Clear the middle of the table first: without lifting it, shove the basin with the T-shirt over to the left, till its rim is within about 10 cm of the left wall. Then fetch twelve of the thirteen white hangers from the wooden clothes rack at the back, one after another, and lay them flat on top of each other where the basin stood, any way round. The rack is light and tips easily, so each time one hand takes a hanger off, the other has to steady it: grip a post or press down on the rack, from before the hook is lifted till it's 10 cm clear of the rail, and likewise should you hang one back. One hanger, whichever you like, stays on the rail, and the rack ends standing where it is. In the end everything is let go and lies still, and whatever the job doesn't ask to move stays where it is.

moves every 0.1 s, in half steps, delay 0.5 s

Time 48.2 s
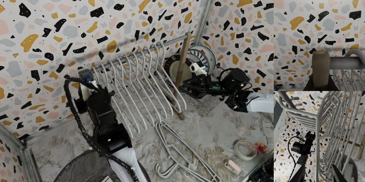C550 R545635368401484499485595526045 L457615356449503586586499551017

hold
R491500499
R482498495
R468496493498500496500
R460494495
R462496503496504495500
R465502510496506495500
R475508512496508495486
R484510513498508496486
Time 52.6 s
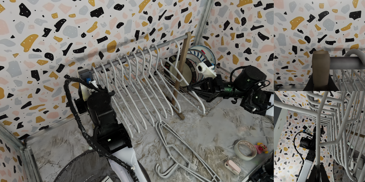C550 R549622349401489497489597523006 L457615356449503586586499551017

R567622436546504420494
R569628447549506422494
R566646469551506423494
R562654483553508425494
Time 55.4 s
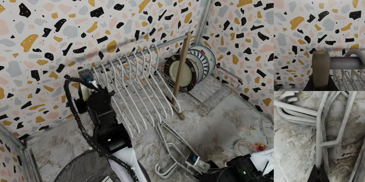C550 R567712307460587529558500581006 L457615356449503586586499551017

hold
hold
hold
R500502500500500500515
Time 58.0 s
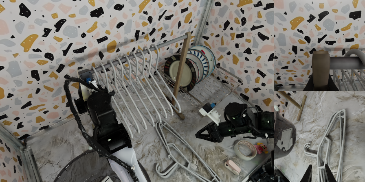C550 R565677341419558510552561560024 L457615356449503586586499551017

R437312566472490589508
R435328551480490578507
R435342533488490564500
R452372511499490548500
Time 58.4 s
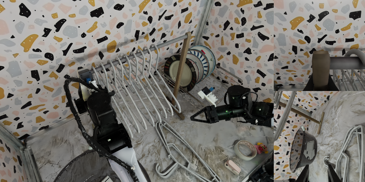C550 R556664353405531501528586541036 L457615356449503586586499551017

R469402496505492532500
R487432487507494522500
R494450491509496516500
R498458496508498513500
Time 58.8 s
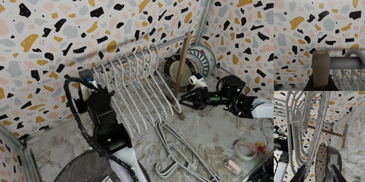C550 R543648365400500501500597524046 L457615356449503586586499551017

R499462497509498511500
R501460496511498512500
R501460496511498512500
R501466496511498509500
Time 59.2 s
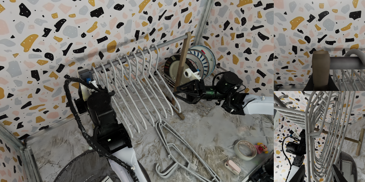C550 R539640364401490498490597522046 L457615356449503586586499551017

R501478496507498507500
R501492496
R501500496
R499504497
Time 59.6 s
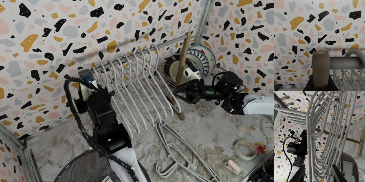C550 R539638365401488498488596523046 L457615356449503586586499551017

R501504498
R501506498
R500504500
R500504500
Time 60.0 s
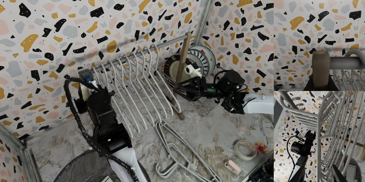C550 R539635364401484498484595526046 L457615356449503586586499551017

R500504500
R500504500
R500504500
R500504500
R491502499498498496500
R482500498
R467496495
R457490496
R456490497
R462492503497502498500
R473496508497504498486
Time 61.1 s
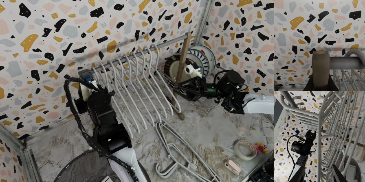C550 R538635364401485497484595526046 L457615356449503586586499551017

R482500509497506498486
R491500511497506498472
R494498508497506501479
R496496509497504501489
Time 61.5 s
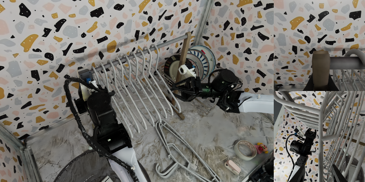C550 R532634362401485493484595526046 L457615356449503586586499551017

R496496509
R497496508
R497496508
R499496504498502499487
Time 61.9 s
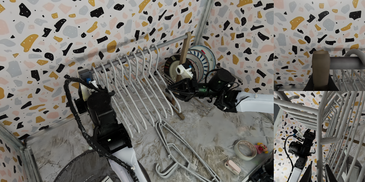C550 R530634362401486494485596525013 L457615356449503586586499551017

R499498502498502499487
R499500502498502499494
R500500500500500500494
R500500500500500500494
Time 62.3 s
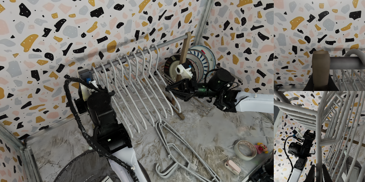C550 R530634363401486495485596525012 L457615356449503586586499551017

hold
hold
hold
hold
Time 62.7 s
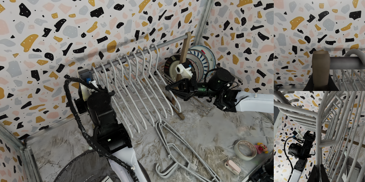C550 R529634363401486496485596525006 L457615356449503586586499551017

R500486500
R500470500
R501446498
R506426494
R512424489
R518426483
R527442474
R532452466
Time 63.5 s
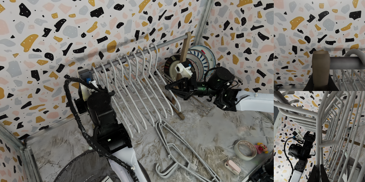C550 R529632363401487496486596524006 L457615356449503586586499551017

R537462459
R540472454
R547486447
R553494442
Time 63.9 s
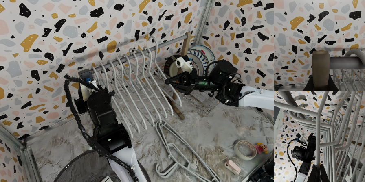C550 R529624363401488496488596524006 L457615356449503586586499551017

R564496430
R574494422
R585506408513500492494
R594520399523502477494
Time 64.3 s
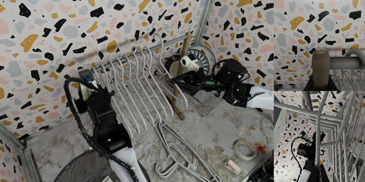C550 R533621358401487496487596524006 L457615356449503586586499551017

R592538398535502458494
R586560403542502444494
R575588420545504432494
R567604432547504423494
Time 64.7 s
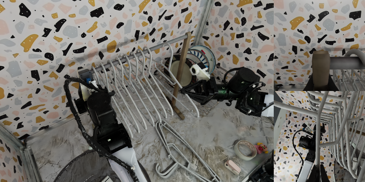C550 R543622346401489495488597523006 L457615356449503586586499551017

R567614443549504422494
R571620451552506422494
R571638466553506425494
R569648479553506425494
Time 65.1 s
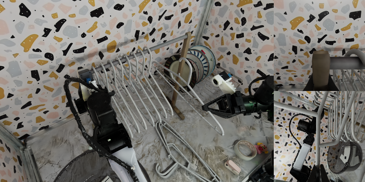C550 R556624328401508493505592539006 L457615356449503586586499551017

R563660496553506427494
R554672502554506430494
R538688504553502432494
R528688504552496436494
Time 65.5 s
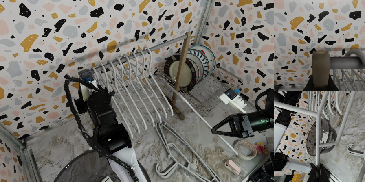C550 R564640316411545496535574558006 L457615356449503586586499551017

R508676503547490447494
R493666500543482457494
R479646498535480468494
R473630497529480478494
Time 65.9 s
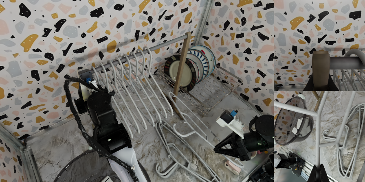C550 R572664311432573509555542573006 L457615356449503586586499551017

R477600499518486491494
R483580501513490499494
R489556505508496506494
R492542504506498506494
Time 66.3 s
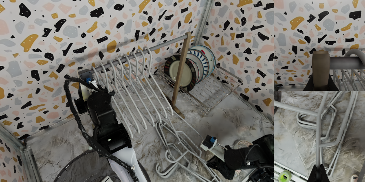C550 R573693310456587522556508583006 L457615356449503586586499551017

R497530505504498505494
R499524504
R503518507
R507514507
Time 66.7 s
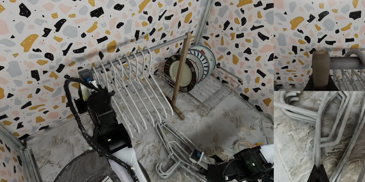C550 R571708309460588525551499586006 L457615356449503586586499551017

R509512508
R512512508
R512512508
R513514509505500496494
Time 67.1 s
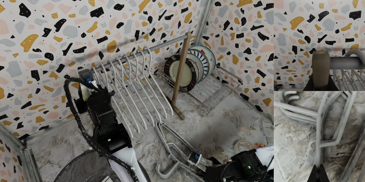C550 R570710309458587525551500586006 L457615356449503586586499551017

R512510508
R507506504
hold
hold
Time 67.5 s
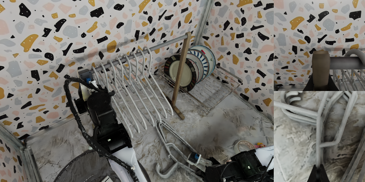C550 R569711309457587524550500586006 L457615356449503586586499551017

hold
hold
hold
hold
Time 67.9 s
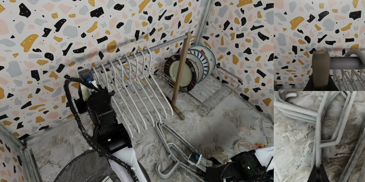C550 R570712310458587526550498586006 L457615356449503586586499551017

R500500500500500500515
R500500500500500500515
R500500500500500500512
hold
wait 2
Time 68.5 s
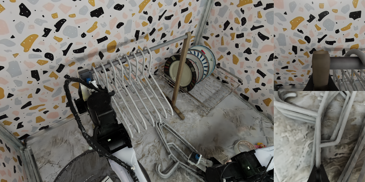C550 R571712310458587526550498586008 L457615356449503586586499551017

R501486498
R501472498
R494434513492500509500
R485394526484502521500
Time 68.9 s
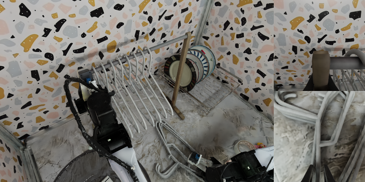C550 R570712310458587527550498586019 L457615356449503586586499551017

R472366546471504541500
R463362562460504553500
R461372565454502558500
R457382558452496562500
R452386550452492564500
R450380546453490567500
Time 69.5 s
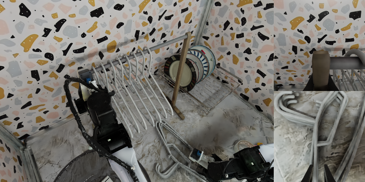C550 R569702314452585524552505585019 L457615356449503586586499551017

R443370546452490572506
R440360547452490576506
R436350549452490579508
R434346552454492580505
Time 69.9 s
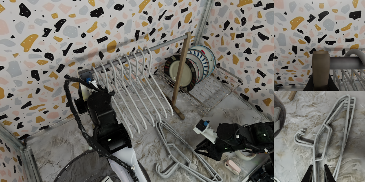C550 R565685329432572513554537576019 L457615356449503586586499551017

R432340556456492581510
R431330560456494584508
R433324564458494585511
R438320567460496586507
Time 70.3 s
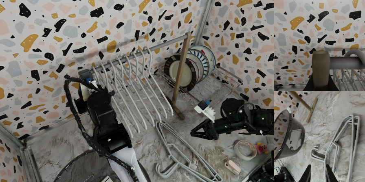C550 R558673340414551503541567562027 L457615356449503586586499551017

R437334552469496575507
R435348536478496562500
R451378516489494545500
R467406502496494531500
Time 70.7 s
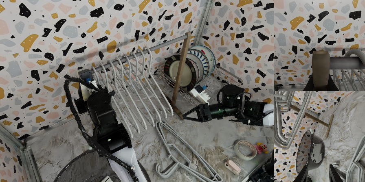C550 R546659352402521498519589541039 L457615356449503586586499551017

R486436493500494522500
R494454494502496516500
R498462496502498511500
R499464497503498509500
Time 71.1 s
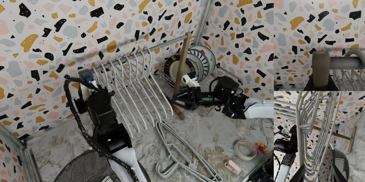C550 R535644361400495499495596526046 L457615356449503586586499551017

R501466496503498509500
R501466496505496511500
R501468496504496508500
R501476496503498507500
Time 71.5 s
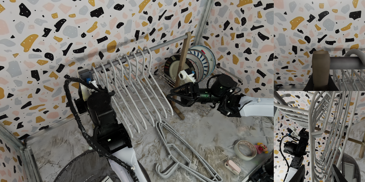C550 R533640360401490499490596524046 L457615356449503586586499551017

R501490496
hold
R501502496
R499504497
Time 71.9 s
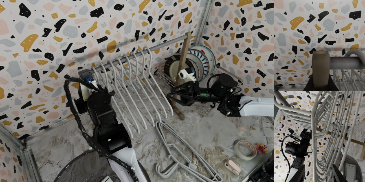C550 R532637360401487499487596525046 L457615356449503586586499551017

R501504498
R501504498
hold
R501504498
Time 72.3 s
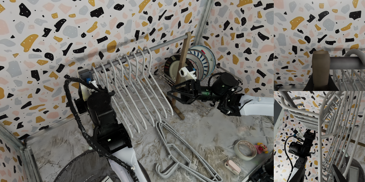C550 R532635360401485498485595526046 L457615356449503586586499551017

R501504498
R500504500
hold
R491502499501498498500
R481502499
R466498501
R453496502503498499500
R453496505
R458498506
R470500509501504498485
R478500512501506498485
R486502514501506498472
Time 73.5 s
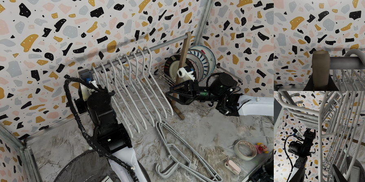C550 R529634359401485496484595526046 L457615356449503586586499551017

R490502515501508498480
R490502515503506499489
R493502514503506499500
R491502513503506499500
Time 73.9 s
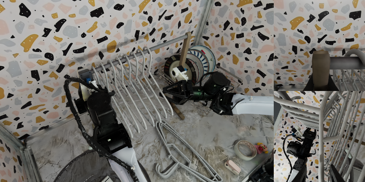C550 R524634358401484493483595525032 L457615356449503586586499551017

R495502511
R496500509501504498488
R499500504500502500488
R499500502500500500494
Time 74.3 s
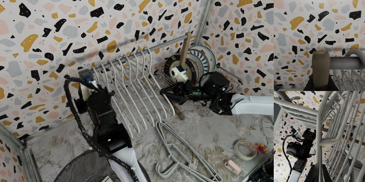C550 R523634358401484494483595526012 L457615356449503586586499551017

R499500502500500500494
R500500500500500500494
R500500500
hold
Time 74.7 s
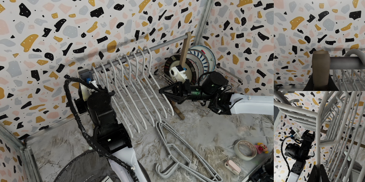C550 R523634360401485496485595527006 L457615356449503586586499551017

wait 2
R500484500
R502470501
R503446499
R505424496
R511420491
R517422485
R527440474
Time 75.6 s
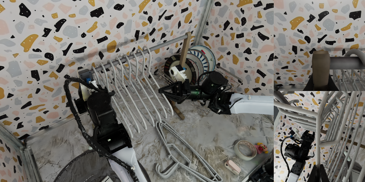C550 R522634360401486496485595527006 L457615356449503586586499551017

R533450464
R540458457
R545468453
R550480447
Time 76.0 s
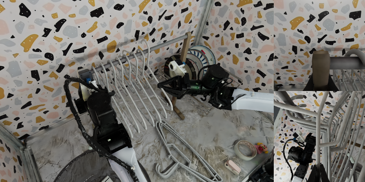C550 R521626361401487496486596526006 L457615356449503586586499551017

R555486443
R567488429
R575488420504500505494
R586500406513502492494
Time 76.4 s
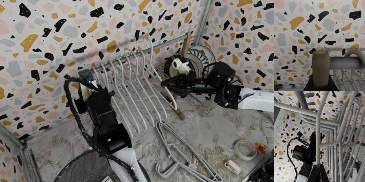C550 R525622356401486496486596526006 L457615356449503586586499551017

R595514397522502478494
R594532399532502459494
R589554406538502446494
R577580421542504434494
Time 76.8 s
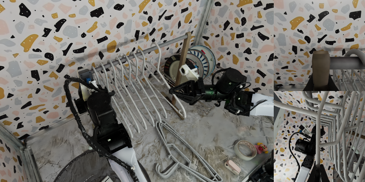C550 R532623347401488496487596525006 L457615356449503586586499551017

R570596431544504426494
R568606442547506423494
R572610449548506424494
R573628462550506425494
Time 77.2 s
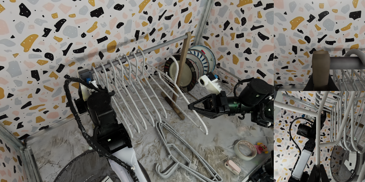C550 R547622329400500493497593537006 L457615356449503586586499551017

R573638477549508427494
R566654491549508430494
R559664498549508430494
R548676503550506432494
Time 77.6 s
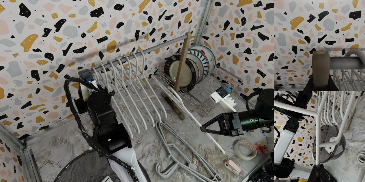C550 R555635315406535495526579555006 L457615356449503586586499551017

R543684504547504433494
R531680508544502441494
R519670511542500448494
R509650511534500460494
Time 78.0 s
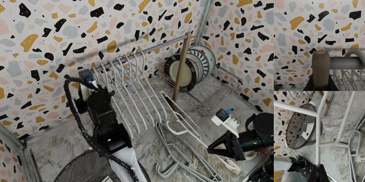C550 R563655309424564505549552570006 L457615356449503586586499551017

R502632508528498473494
R499600509518500488494
R499580509512500496494
R499554509508502503494
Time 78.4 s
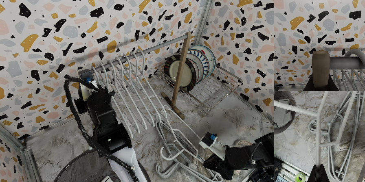C550 R568685307450584521559516579006 L457615356449503586586499551017

R497540508504502505494
R500528507504502505494
R503522507
R507516507
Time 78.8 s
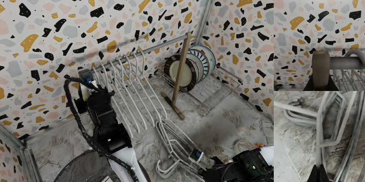C550 R569704308463588528559499581006 L457615356449503586586499551017

R511512509
R513510509
R513510509505502496494
R515510510505502496494
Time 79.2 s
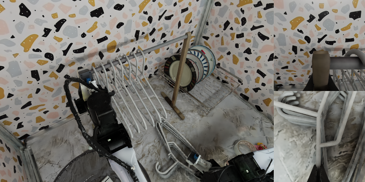C550 R567709307460587529559500581006 L457615356449503586586499551017

R515510510505502496494
R514510507
R510506507
R505500503
